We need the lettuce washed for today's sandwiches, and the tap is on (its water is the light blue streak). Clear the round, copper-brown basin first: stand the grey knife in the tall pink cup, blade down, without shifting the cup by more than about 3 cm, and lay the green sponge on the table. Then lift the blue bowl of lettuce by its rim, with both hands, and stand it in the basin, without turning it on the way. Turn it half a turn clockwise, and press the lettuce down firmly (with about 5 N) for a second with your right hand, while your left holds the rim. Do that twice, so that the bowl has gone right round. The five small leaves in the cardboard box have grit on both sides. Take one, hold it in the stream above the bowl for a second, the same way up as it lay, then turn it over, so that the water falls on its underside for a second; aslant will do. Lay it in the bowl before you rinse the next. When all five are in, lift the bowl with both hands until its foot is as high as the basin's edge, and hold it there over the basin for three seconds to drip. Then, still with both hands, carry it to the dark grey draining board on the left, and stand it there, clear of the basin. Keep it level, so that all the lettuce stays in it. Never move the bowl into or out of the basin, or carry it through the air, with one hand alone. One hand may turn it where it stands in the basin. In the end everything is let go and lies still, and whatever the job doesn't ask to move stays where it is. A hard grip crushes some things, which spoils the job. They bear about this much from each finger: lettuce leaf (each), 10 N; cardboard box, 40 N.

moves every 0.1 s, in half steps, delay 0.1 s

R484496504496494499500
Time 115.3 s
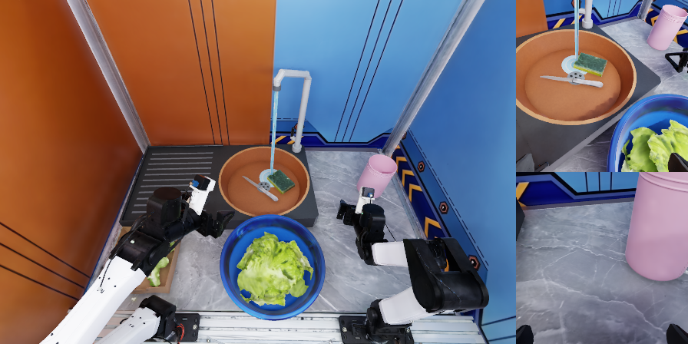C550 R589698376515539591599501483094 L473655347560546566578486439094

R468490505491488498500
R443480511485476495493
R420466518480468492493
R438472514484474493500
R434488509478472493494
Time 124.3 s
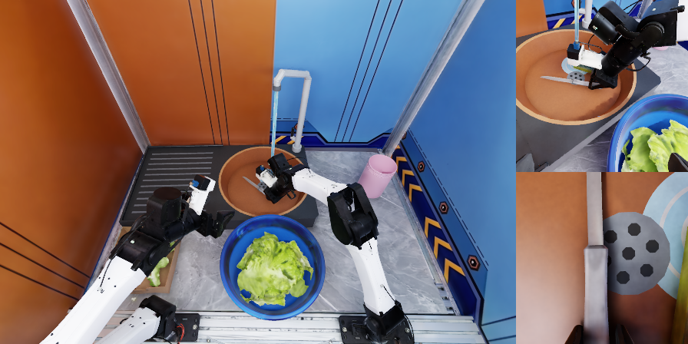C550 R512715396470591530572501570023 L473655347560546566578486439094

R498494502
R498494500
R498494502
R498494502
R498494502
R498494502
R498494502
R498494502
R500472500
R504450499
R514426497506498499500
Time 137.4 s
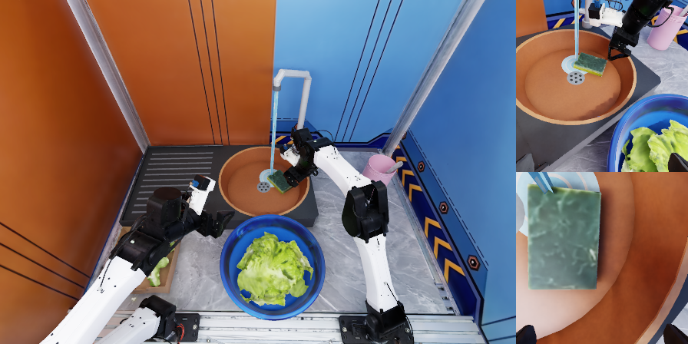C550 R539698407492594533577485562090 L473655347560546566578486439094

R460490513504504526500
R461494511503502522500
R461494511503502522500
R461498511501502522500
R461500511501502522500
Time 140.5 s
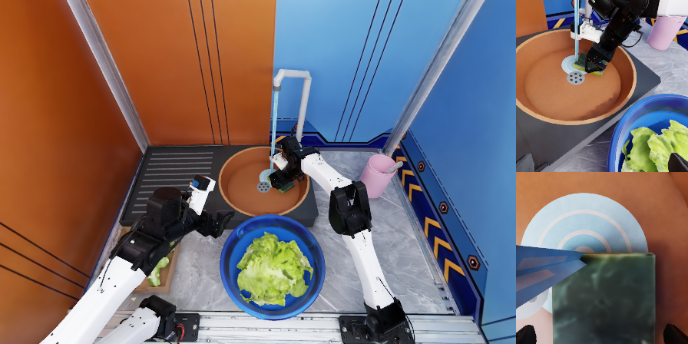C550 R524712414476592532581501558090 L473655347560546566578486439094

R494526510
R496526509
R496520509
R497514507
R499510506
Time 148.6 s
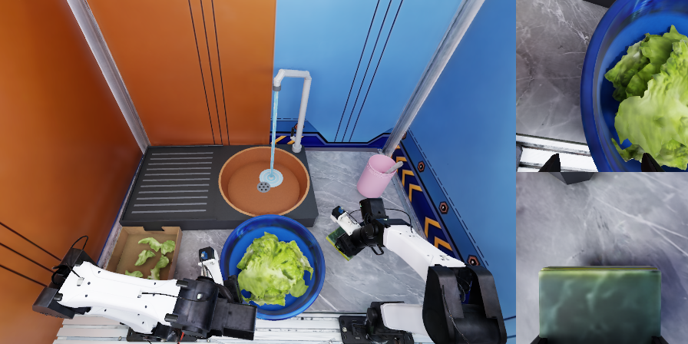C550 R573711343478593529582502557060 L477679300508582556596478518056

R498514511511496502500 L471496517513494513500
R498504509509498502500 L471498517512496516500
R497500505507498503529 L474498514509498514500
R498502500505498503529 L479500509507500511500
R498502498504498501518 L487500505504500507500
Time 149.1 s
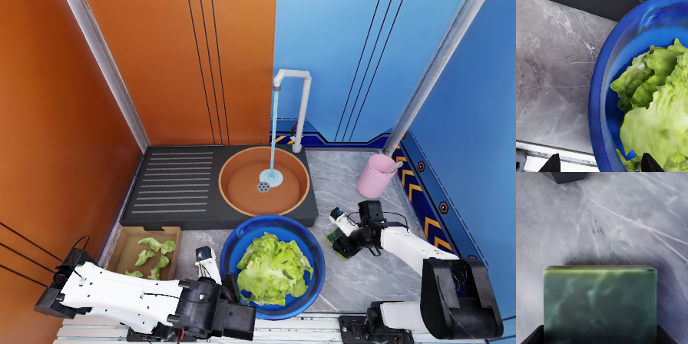C550 R573714345478592532582499558079 L474679302504580561596480520056

R497502497 L494500501
R497502495
R497498497
R499468496
R503438493
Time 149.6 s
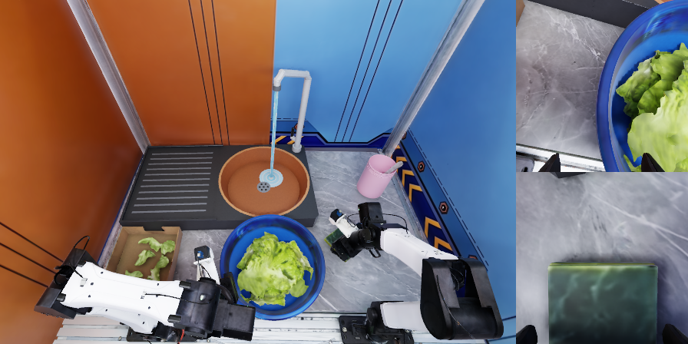C550 R573715344478592532581499558088 L473679303501579562596483520056

R502412489503504503495
R498400490503508505495
R494418483499508506500
R482430473498514511490
R468432466500520516495
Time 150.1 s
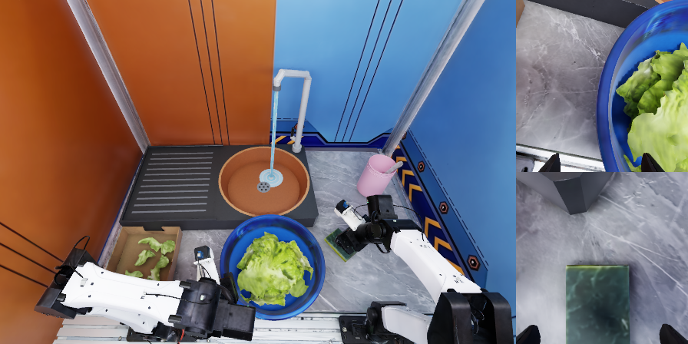C550 R573699344477589540582496557082 L473679303501579562596483520056

R460424468504524520491
R450418468507526523490
R446424469507528523490
R445432465505530523490
R468454476502526518491
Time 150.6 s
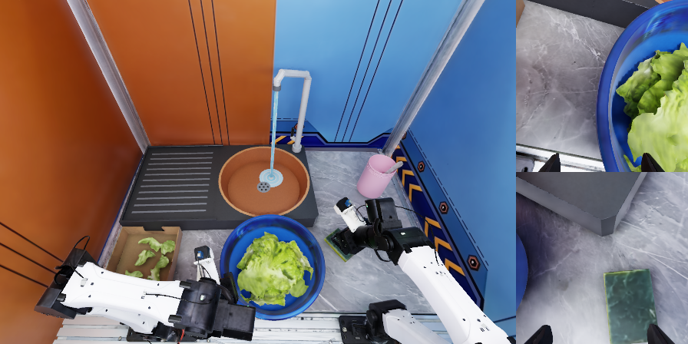C550 R563686338470583548587503550065 L473679303501579562596483520056

R468460476502528520491
R464468475504526520495
R453468472505522521500
R464474475505524521500
R488488492501524514500
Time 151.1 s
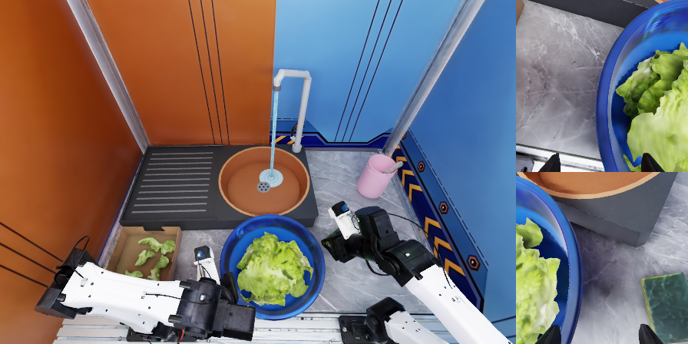C550 R552678331462576553589513545055 L473679303501579562596483520056

R491496496503522512500
R489500498504518509500
R485500495506516509500
R486494501506514509500
R489490505507516511500
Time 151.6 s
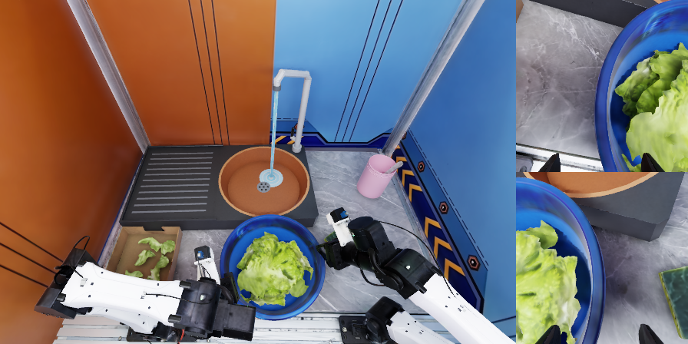C550 R548679326461574554590519540055 L473679303502579562596482520056

R491490506508514510500
R491494504506512509500
R491494504508512508500
R494490508508512506500
R496488509507510505500
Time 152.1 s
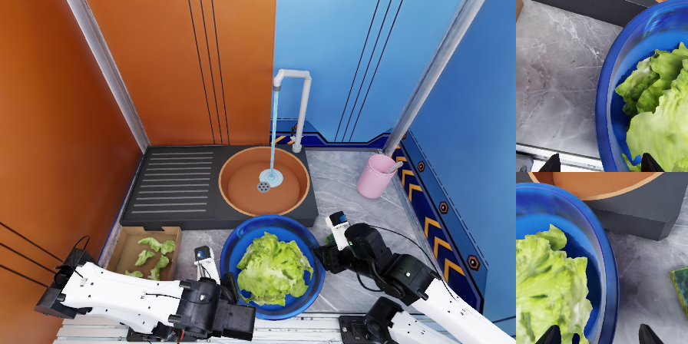C550 R546680325459572556590522538055 L473679303502579562596482520056

R501486514507510505500
R501488514507510503500
R501488512507508503500
R503490512507508503500
R502490510505506503500
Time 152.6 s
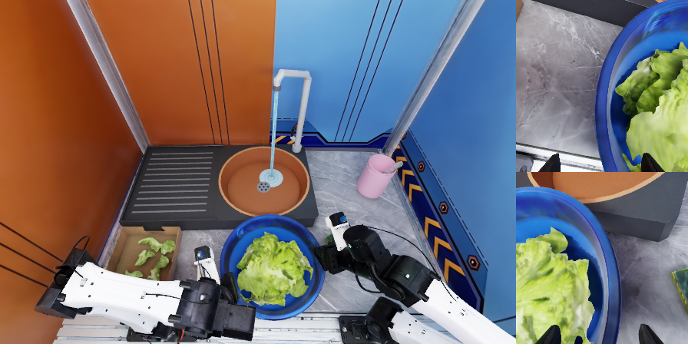C550 R545679325459571558591523536055 L473679303502579562596482520056

R501492506
R501496504
hold
hold
hold
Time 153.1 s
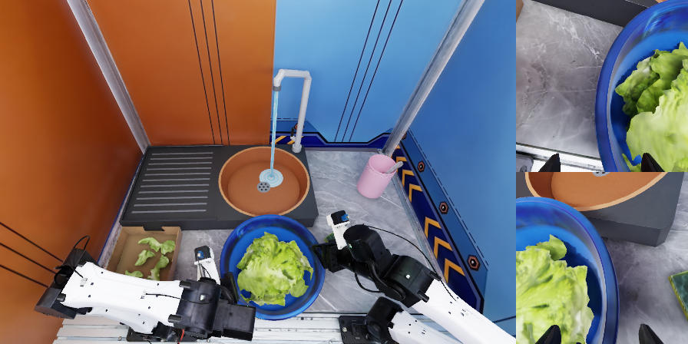C550 R545678326460569560591523534055 L473679303502579562596482520056

hold
R496520511 L503520514501494494500
R491538525 L506538527500488490500
R485550534 L506554538500486490500
R480550537 L507556539500488490500
R473536537502494502500 L510550535502496489500
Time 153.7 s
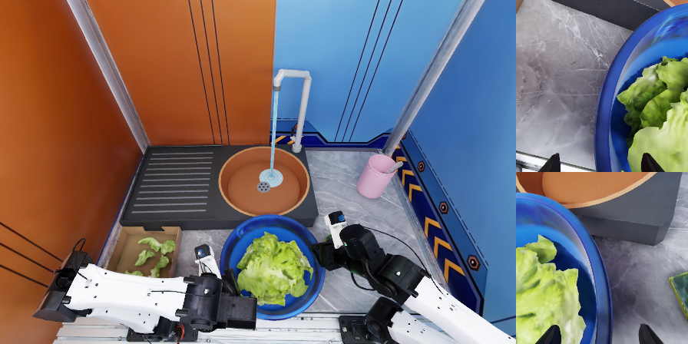C550 R545684329462570560592523532055 L473684307499579561594480527056

R469526536505494503500 L511544530502502491500
R475512524505494503495 L509528521501504494495
R483502516505494503495 L509514512501506496495
R489498507505494503490 L507506505502504498490
R494496501502496502490 L500506502500504500490
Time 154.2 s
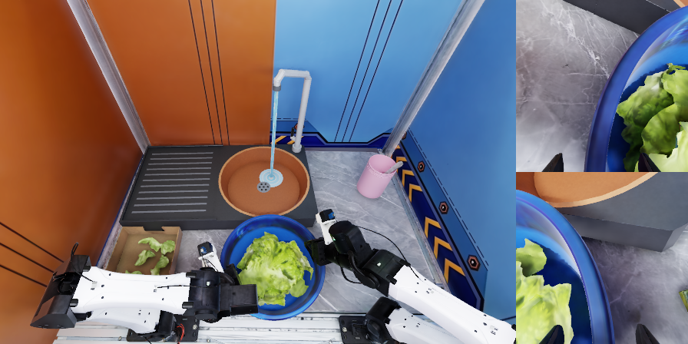C550 R542690334462571560592522532049 L475690311501579561593476529051

R496502499500496500490 L496506501500502502490
R498502498500496500490 L494506501500502502490
R498502498500496500490 L494506501500502502490
R500502498500498500490 L494504501500500502490
R500502498500498500490 L497500503500500500490
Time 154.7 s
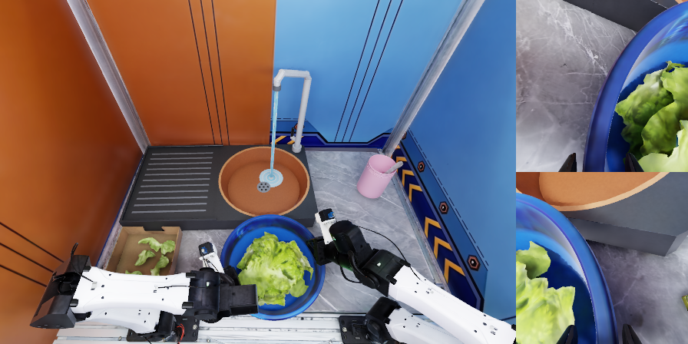C550 R541690334460570560591523534030 L475690311502579561593476528032

R500502498500500500490 L498500502500500500490
R500500500500500500490 L498500500500500500490
R500500500500500500491 L500500500500500500490
R500498500500500500494 L502500500500500500492
L504500499
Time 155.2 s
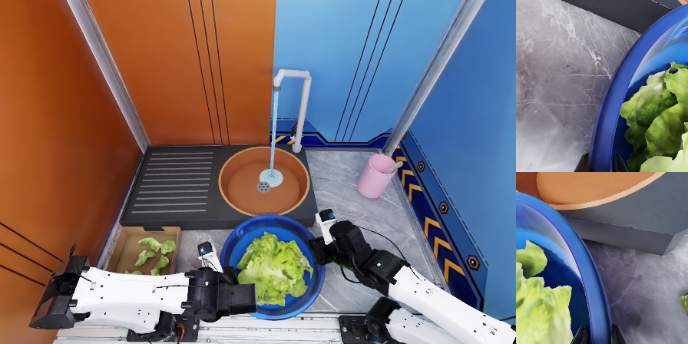C550 R542690335461570560592522534015 L474691311501579561593477528016

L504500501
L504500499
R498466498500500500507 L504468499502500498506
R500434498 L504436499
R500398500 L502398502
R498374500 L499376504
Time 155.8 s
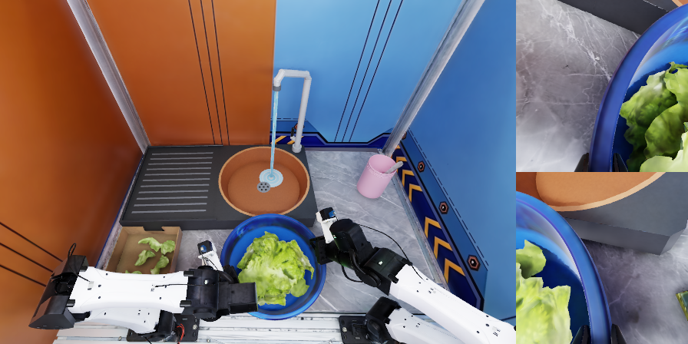C550 R543686335463571560592521532014 L474687311500580561593478528015

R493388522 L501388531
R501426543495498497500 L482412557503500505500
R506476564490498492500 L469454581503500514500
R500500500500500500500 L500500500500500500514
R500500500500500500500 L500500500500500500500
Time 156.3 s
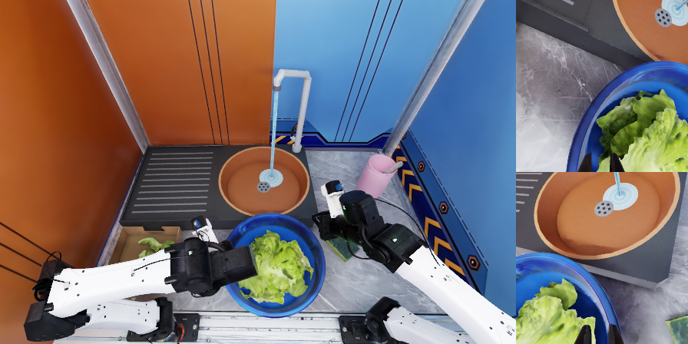C550 R541667343461567563592523532012 L474669320501578562590473533015

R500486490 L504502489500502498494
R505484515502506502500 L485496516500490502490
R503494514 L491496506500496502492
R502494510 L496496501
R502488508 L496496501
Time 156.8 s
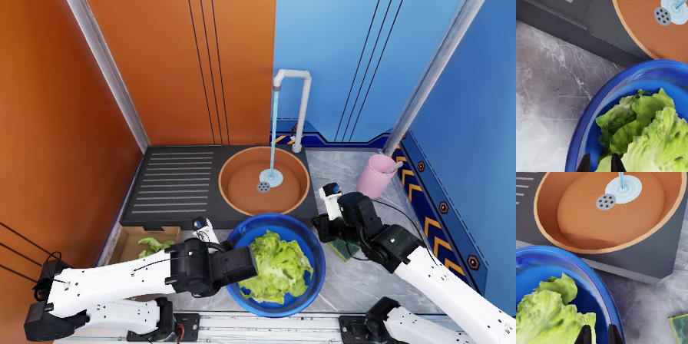C550 R540668341459568561591524535012 L475670319502578562590472532013

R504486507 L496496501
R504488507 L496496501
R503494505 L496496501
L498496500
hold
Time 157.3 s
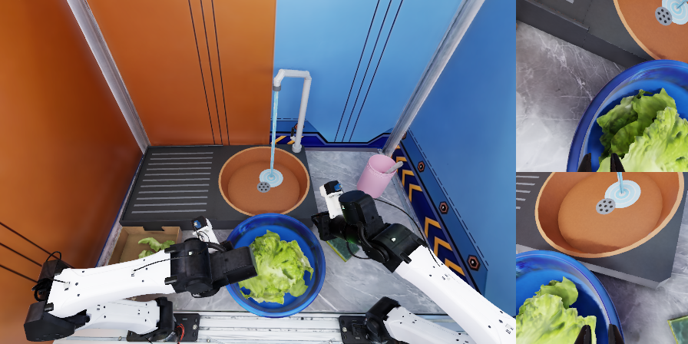C550 R541666342459566563591524534012 L474670319502579562591473532013

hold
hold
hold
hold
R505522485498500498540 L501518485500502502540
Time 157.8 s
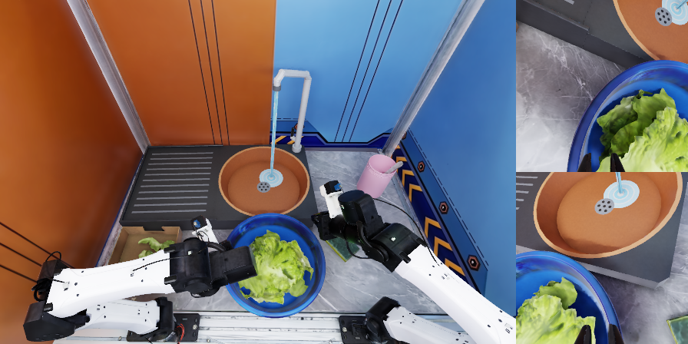C550 R541666342460567563591524533012 L474669319502579562591473532013

R510542471498498498540 L502536471500504502540
R515566456495498497524 L501554457499504504524
R517578449493498497500 L497566451499504506500
R512578454495498497500 L497566460
R508570463495498497500 L498562472500498502500
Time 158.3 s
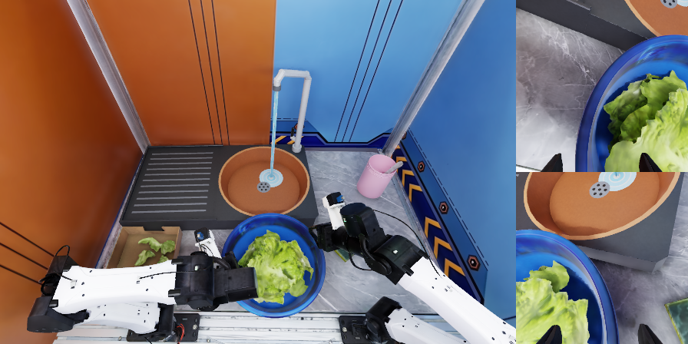C550 R544674336461569561592523533054 L475676312502579561593476528054

R504554474 L498548484
R498544492 L500540500
R493540504 L501538506
R490542508 L500538510
R491532506 L500528508
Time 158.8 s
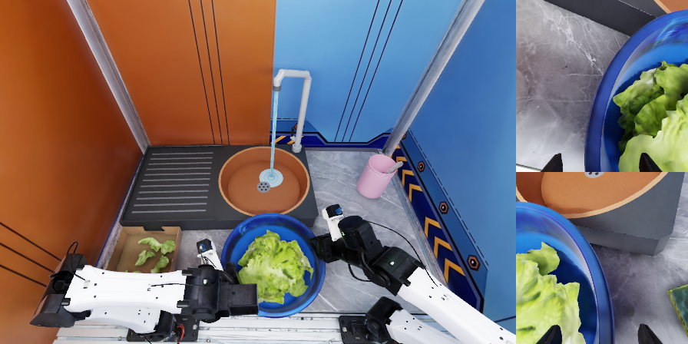C550 R545683333461570560592523532054 L475684310501579561593476529054

R489528507 L500524510
R491524506 L500524508
R491528506 L498526509
R491530504 L498526509
R493530504 L498524509
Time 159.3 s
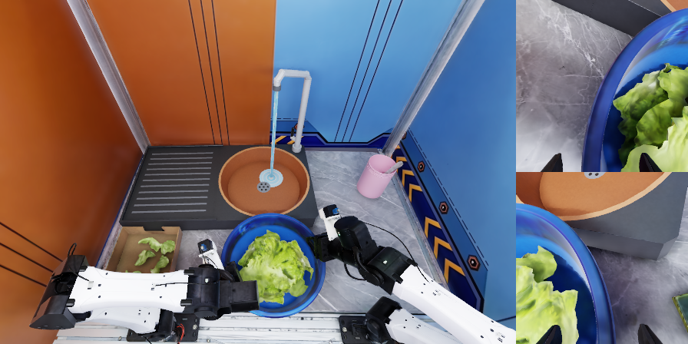C550 R543686336461569561592523532054 L475687312502579561592475529054

R493530504 L496524509
R494524501500498500495 L497520505500504502495
R498520498500498500495 L497516503500504502495
R499514496500498500490 L496512501500504502490
R499516494500498500490 L496510499500502502490
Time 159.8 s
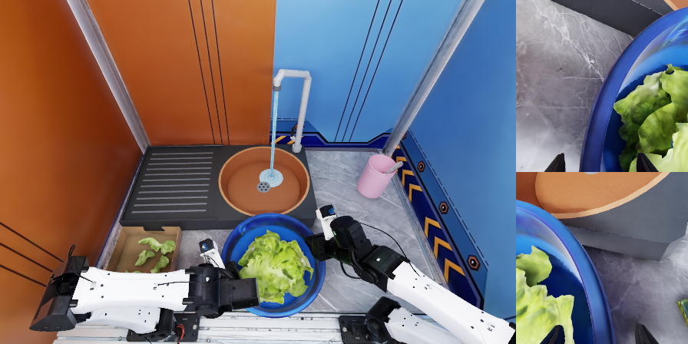C550 R542688337461570560592523532048 L476689313502579562592475529048

R500516492498496498490 L494512499500502502490
R501518494498498498490 L492510500500500502490
R501514494498498498490 L494508499500500502490
R499510494498498500490 L498502500500500500490
R497504497500498500490 L500500500502500500490
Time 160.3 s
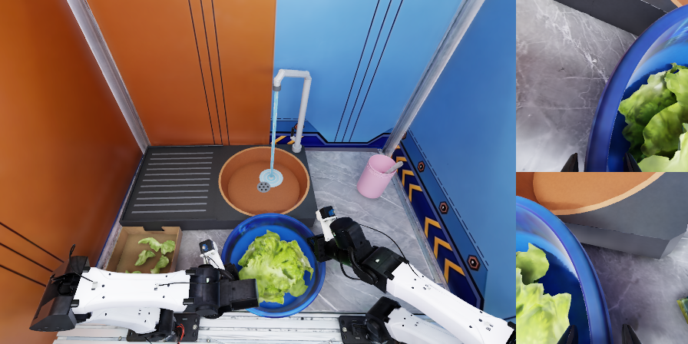C550 R542690337462570560592523532029 L475691313501579561593476528030

R498500498500498500490 L500500500500500500490
R498498498500498502490 L498500500500500500490
R498498498500498502491 L500500500500500500491
R498498498500498500495 L500500500500500500495
R500498500500500500495
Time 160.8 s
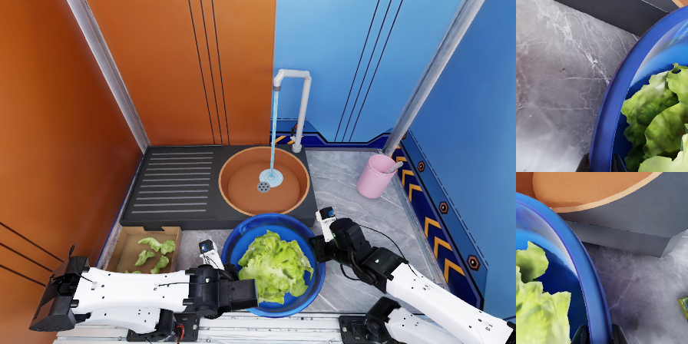C550 R542691336462570560592523532016 L474691313501579562593476528014

hold
R500498500500500500506
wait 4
R500498500500500500504 L502498500500500500495
L502498500500500500504
hold
hold
hold
R500466500 L502466500
R500434500 L500434500
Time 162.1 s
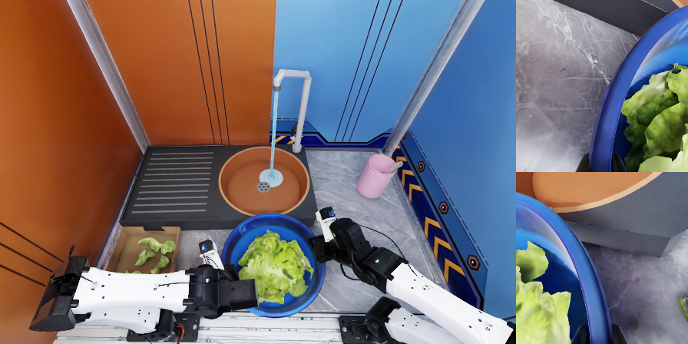C550 R542691336462571560592523532016 L474691313501579561593476528014

R500400500 L500400500
R500382500 L496386501
R499396525 L494398528
R497414552 L491416553
R490450576 L490452576
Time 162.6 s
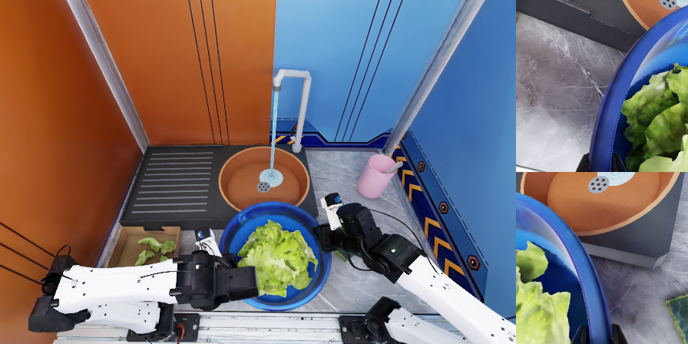C550 R543672338462570561592522532016 L475672315501579562593476528014

R486472585 L490476584500500500500
R488490572 L494490575
R492488576 L500490580506504499500
R494486583 L501488588506502499500
R496486581 L500490582506502499500
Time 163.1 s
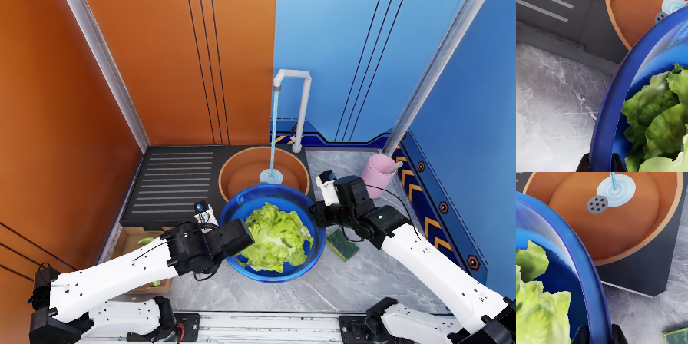C550 R541669353461572558592524532016 L473669330501580560593478529014

R497486585506498501500 L501488586506502501500
R497482587506500501500 L500486590506502501500
R498482582506500501500 L501484586506502501500
R495482587508498500500 L499486588506502501500
R495482589508498500500 L500486590508502500500
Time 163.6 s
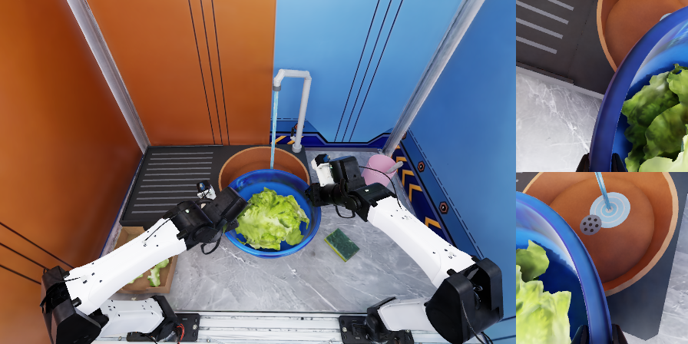C550 R540669368461572557592524532016 L472668345501580560593478529014

R497482585508498500500 L501486586508502498500
R495482589508498500500 L500486590508502498500
R496484591506500499500 L500486592506502499500
R497484585506500499500 L499486586506502499500
R499486586506500499500 L501490588506502499500
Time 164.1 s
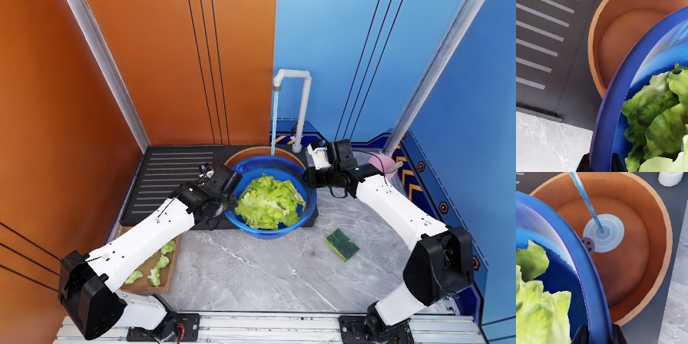C550 R539668385461572557591524533016 L471668361500580560593478529014

R499488586 L502492590
R500488580 L502490584
R498490584 L501492588
R498492584 L501492588
R498490582 L500492584
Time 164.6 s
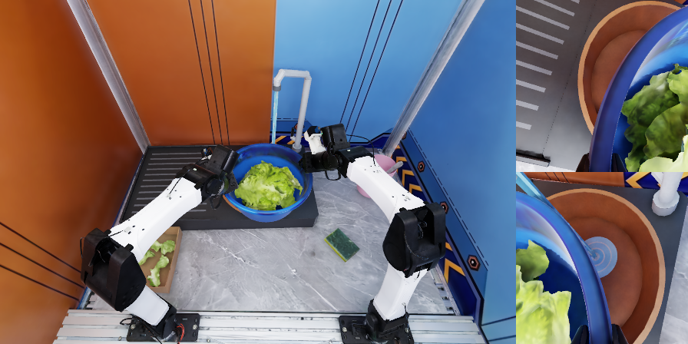C550 R539668400461572558592524533016 L471668377500580560593478529014

R498492584 L501494586
R498494584 L499494588
R500494580 L500494582
R498518572 L501516576
R498542566 L501538567
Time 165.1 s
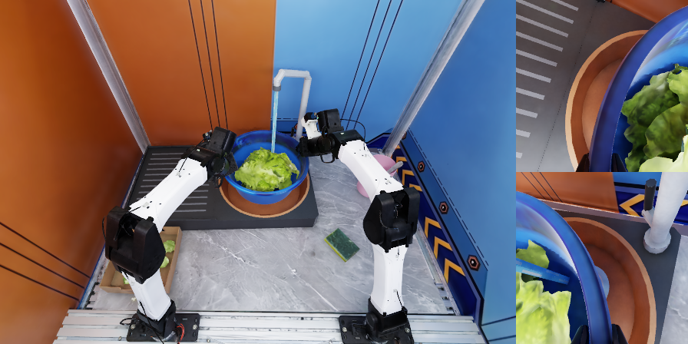C550 R538667417461571559592523533016 L470667394500579561593478529014

R499540551 L502538553
R500552537 L504550538
R502550520 L505550523506502499500
R502542516508500500500 L504542518508502500500
R503540514508500500500 L504542518508502498500
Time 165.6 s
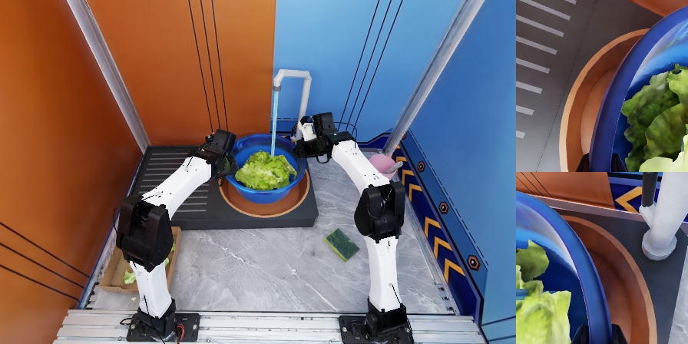C550 R537679422461573556591524533016 L470678399500581558593479530014

R504522516510502500500 L507530521510502498500
R504508518512502499500 L507518523512502497500
R504504518512502499500 L507514523512502497500
R504504518512502499500 L507512521512502497500
R505506515510502498500 L508514519510502498500
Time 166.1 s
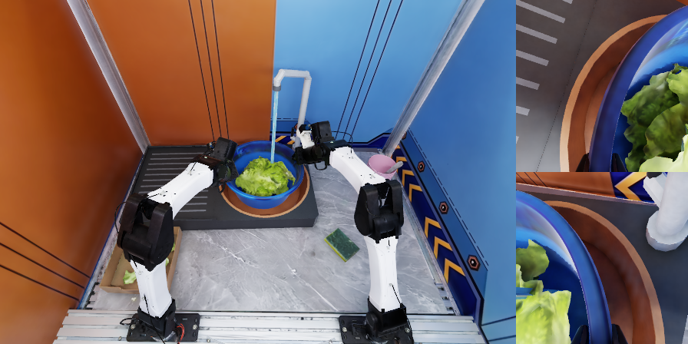C550 R537686423460573555591525533016 L469685399499581558593479530014

R505502513510502498500 L508510519509502496500
R505502513510502498500 L508510519509502496500
R507506511508502498500 L508514517507502496500
R507508511508502498500 L508516517507502496500
R507508511508502498500 L508514517507502496500
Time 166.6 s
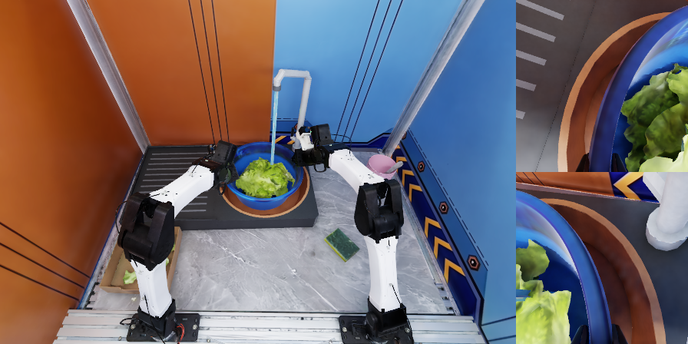C550 R537689423460572556591525533016 L469687400499580559593479529014

R506508509506502499500 L509514512507502496500
R508506506 L508512510505502497500
R507506505 L508512508
R507508503 L508510506
R505508503 L508510506
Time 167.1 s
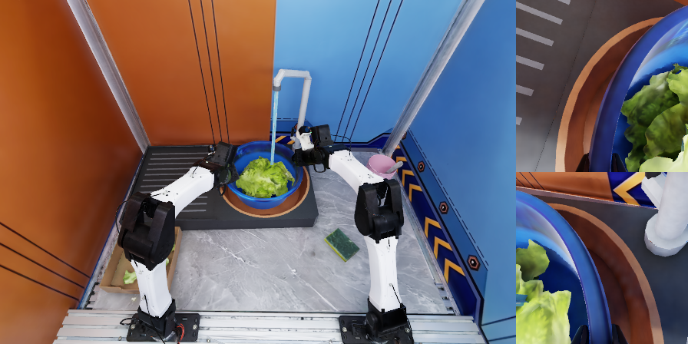C550 R537689424460571558591524534016 L469688401499579561593479529014

R505508503 L508510506
R504508501 L508508506
R504508499 L507506505
R504508499 L505506503
R503508497 L504506501
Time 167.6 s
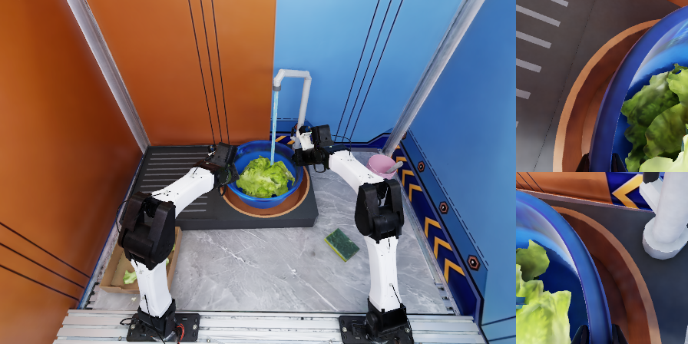C550 R537689425460570559591523534016 L470688401500578562593478528014

R503508497 L504506501
R502508498 L504506499
R502508498 L502506500
R502508498 L502506500
R502508498 L502506498
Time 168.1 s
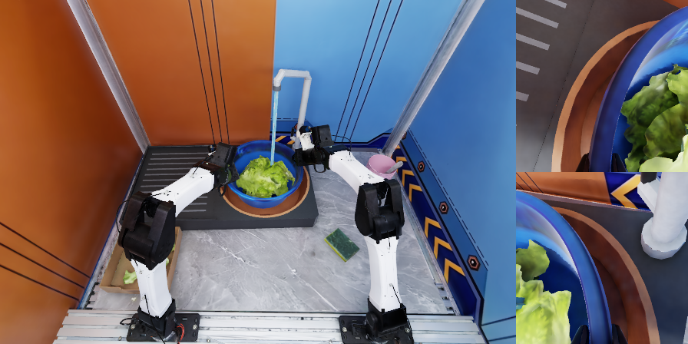C550 R537689425460570559591523534016 L470688402500578563593477528014

R502508498 L502506498
R500508498 L502504498
R500508498 L500504498
R500508498 L500504498
R500506498 L500504498
R500506498 L500504498
R502506498 L500504498
R502506498498500498540 L498504498
R500506498498500498540 L500504498
R498504498500500500537 L497502497
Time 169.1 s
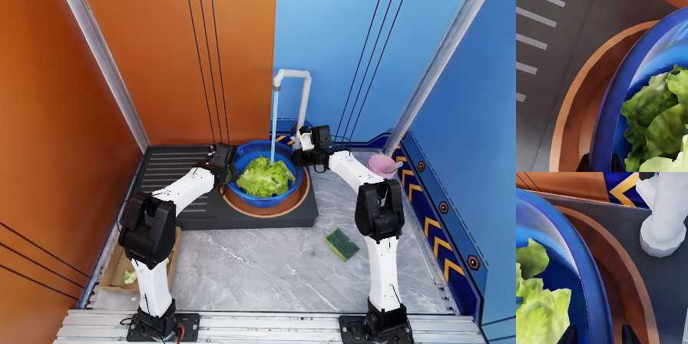C550 R538689424461571559592523533043 L470689402501578563593476528014

R497496503502498502514 L497502497
R497494505502498502507 L497502497
R497490507 L499502496
R495490507 L499502496
R495490507 L497502497
R495490505 L497502497498500500540
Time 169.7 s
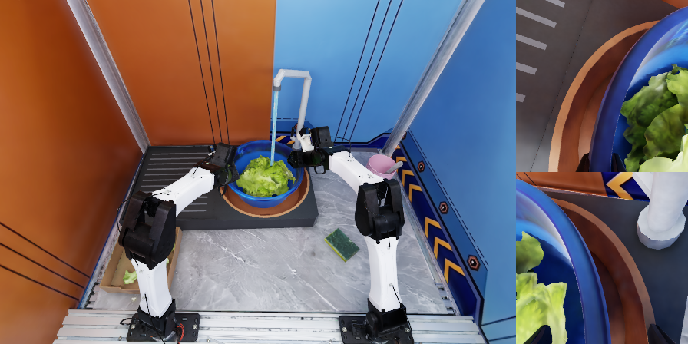C550 R538691424462572558592523532067 L470689402501578563593476528014

R495490505 L497502497498500500540
R497488505 L500496498500500500525
R497490505 L500484502
R498494502 L501480504
L501480504
